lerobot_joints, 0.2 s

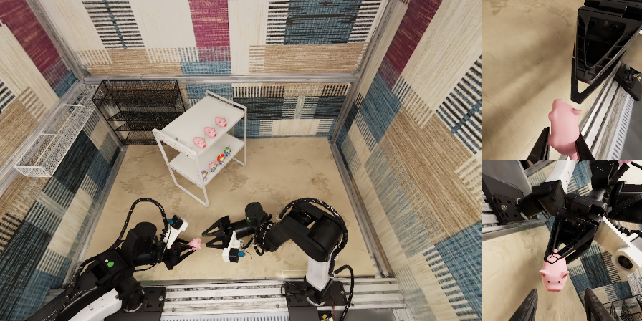R joints 46 104 28 70 -59 -70, 152 53 144, -25 97 -5, 40 15 90, 47. L joints -40 31 20 -28 23 -13, 129 111 134, 29 -76 -58, -69 -58 43, 21. Camera -117 -60 898, 63 -1 -78, -3 -100 -1
{"right_j1.pos": 45.9, "right_j2.pos": 103.9, "right_j3.pos": 28.0, "right_j4.pos": 69.8, "right_j5.pos": -58.7, "right_j6.pos": -70.5, "right_grip.pos": 50, "left_j1.pos": -40.4, "left_j2.pos": 30.5, "left_j3.pos": 19.8, "left_j4.pos": -27.8, "left_j5.pos": 23.1, "left_j6.pos": -13.2, "left_grip.pos": 22}

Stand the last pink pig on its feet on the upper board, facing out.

{"right_j1.pos": 45.9, "right_j2.pos": 104.0, "right_j3.pos": 28.0, "right_j4.pos": 70.0, "right_j5.pos": -58.7, "right_j6.pos": -70.5, "right_grip.pos": 50, "left_j1.pos": -40.4, "left_j2.pos": 30.6, "left_j3.pos": 20.0, "left_j4.pos": -25.8, "left_j5.pos": 22.7, "left_j6.pos": -12.8, "left_grip.pos": 15}
